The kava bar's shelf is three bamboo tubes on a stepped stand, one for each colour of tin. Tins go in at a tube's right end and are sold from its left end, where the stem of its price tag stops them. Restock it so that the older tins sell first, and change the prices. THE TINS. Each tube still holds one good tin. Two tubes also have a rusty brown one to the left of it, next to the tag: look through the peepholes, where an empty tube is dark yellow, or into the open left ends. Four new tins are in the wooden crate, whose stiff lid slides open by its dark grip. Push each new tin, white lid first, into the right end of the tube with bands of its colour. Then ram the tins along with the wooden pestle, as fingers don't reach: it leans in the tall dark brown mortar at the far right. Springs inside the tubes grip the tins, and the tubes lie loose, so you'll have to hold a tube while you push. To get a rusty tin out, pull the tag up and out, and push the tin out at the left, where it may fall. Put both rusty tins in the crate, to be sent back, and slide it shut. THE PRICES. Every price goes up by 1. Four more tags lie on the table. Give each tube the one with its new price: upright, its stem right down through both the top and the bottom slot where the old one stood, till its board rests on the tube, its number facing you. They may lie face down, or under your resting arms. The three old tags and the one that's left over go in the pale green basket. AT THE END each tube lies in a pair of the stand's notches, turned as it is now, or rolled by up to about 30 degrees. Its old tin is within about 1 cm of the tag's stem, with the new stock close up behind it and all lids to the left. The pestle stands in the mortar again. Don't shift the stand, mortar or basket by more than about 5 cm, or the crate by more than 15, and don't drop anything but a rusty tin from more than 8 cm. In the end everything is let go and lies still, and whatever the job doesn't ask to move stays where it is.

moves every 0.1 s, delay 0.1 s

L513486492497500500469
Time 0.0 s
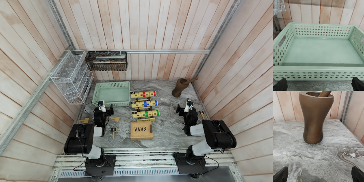C551 R600702374519522596598498481093 L437700376499524597600493503094

L526472483495499501469
L534465478494499501484
L531471478493497501500
L521492480488494501500
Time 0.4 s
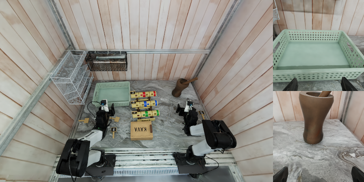C551 R600702374519522596598498481093 L447688371503522597600493498063

L521506478485493502500
L522505476486492502500
L522499477489492502500
L521497477491492502500
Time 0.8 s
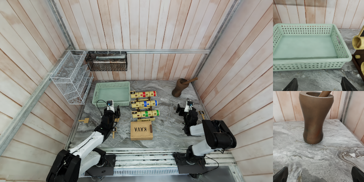C551 R600702374519522596598498481093 L458687364503534594600494499063

L520498477492491502500
L519500477493491502500
L520499477494491502500
L520501477494490502500
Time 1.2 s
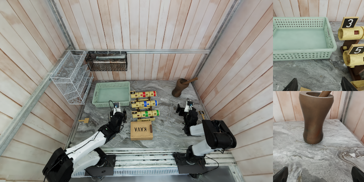C551 R600702374519522596598498481093 L470686356502540591600496499063

L519501478494490503500
L519500478494490503500
L518499478495490503500
L516500479496491503500
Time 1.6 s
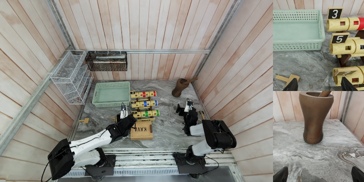C551 R600702374519522596598498481093 L483686348500547588600497502063

L506500484497492503500
L501500487498492504500
L501499489498493504500
L504498489499494504500
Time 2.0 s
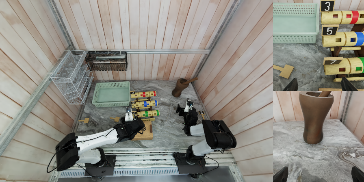C551 R600702374519522596598498481093 L488687344498551586600497505063

L503497490499495504500
L499497492500495504500
L498496494500496505500
L498497494501496505500
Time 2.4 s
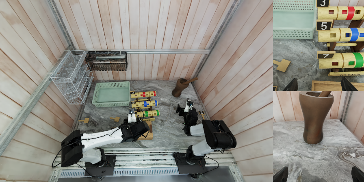C551 R600702374519522596598498481093 L492687341496554584600496507063

L499496495501497505500
L499496495501497505500
L497496496501497505500
L496495498502497505500
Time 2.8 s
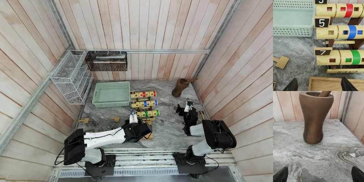C551 R600702374519522596598498481093 L494688339496555583600497507063

L493496499502497505500
L493495500503498505500
L493495500503498505500
L493495500503498505500
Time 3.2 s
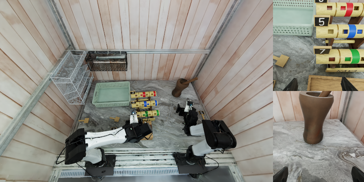C551 R600702374519522596598498481093 L494688338494555583600497509063

L494496500502498505500
L496497501502499503500
L498499500
hold
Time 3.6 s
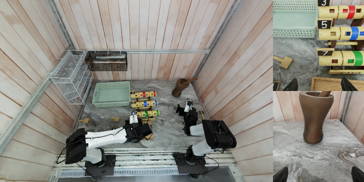C551 R600702374519522596598498481093 L493686339492553584600500510063

hold
hold
hold
L503506514
L507511527501500500500
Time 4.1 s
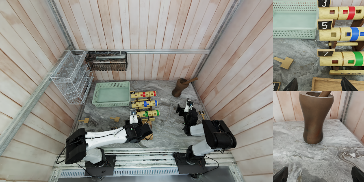C551 R600702374519522596598498481093 L493686339491552585600500510063

L510514534
L509519532
L509520527500503498500
L508516518499504497500
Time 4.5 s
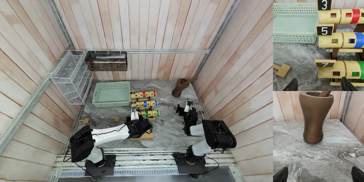C551 R600702374519522596598498481093 L494690348488550586599503513063

L508513513499504496500
L508511511499504496500
L506512511499503496500
L505513510498503497500
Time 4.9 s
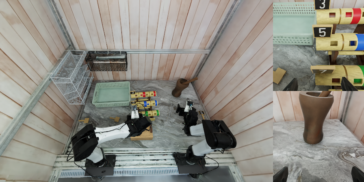C551 R600702374519522596598498481093 L495693351489550586599502512063

L505512509498503497500
L505511508498503497500
L504511508498502497500
L503512508498502498500
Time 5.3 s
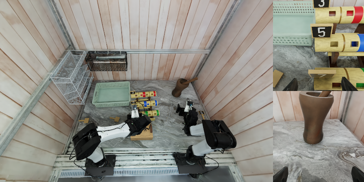C551 R600702374519522596598498481093 L495695354490550586599502511063

L503512509498502498500
L503512509498502497500
L503512509499502497500
L503512508499503497500
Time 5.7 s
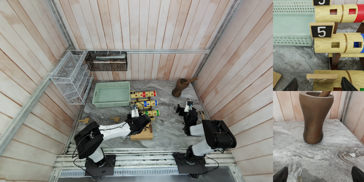C551 R600702374519522596598498481093 L495697356489550586599502512063

L503510506499503497500
L504507505498503497500
L505505504499502497500
L504505503498502497500
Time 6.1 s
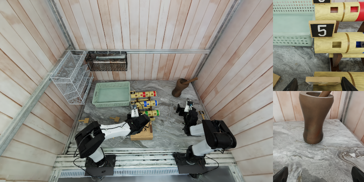C551 R600702374519522596598498481093 L494699357489550586599502511063

L504504503499502497500
L504503503499502497500
L503503503499502497500
L502503501
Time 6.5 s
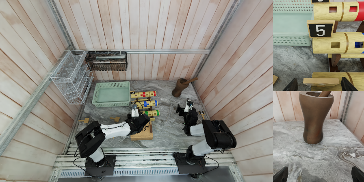C551 R600702374519522596598498481093 L495699357491550586599501510063

L501503500
hold
hold
hold
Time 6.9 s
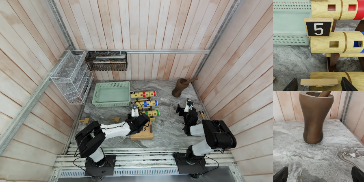C551 R600702374519522596598498481093 L496700358493551585600499509063

hold
hold
L499500500500500501470
L499500500500500501470
L499499500500500500484
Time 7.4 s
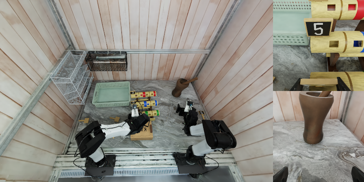C551 R600702374519522596598498481093 L496700357493551585600499509046

L499500500500499500490
L499499500500499500490
L499499500500499500490
L500492499
L501484497500500500490
L501476497
L501468497
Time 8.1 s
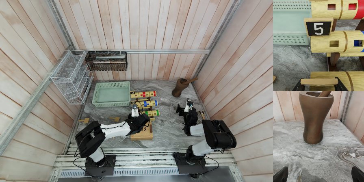C551 R600702374519522596598498481093 L495700357492552585600501509043

L500461498
L500458498
L500459498
L500460497
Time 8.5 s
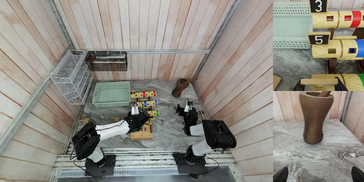C551 R600702374519522596598498481093 L495691357492552585600501509043

L500470498
L500479497
L499486497
L500488497
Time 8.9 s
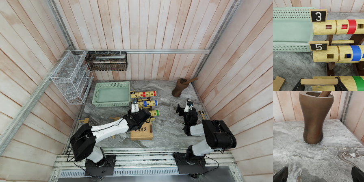C551 R600702374519522596598498481093 L495686357492553585600501509043

L501487498
L502486499502500497490
L502486500502500497490
L502489500502500498490
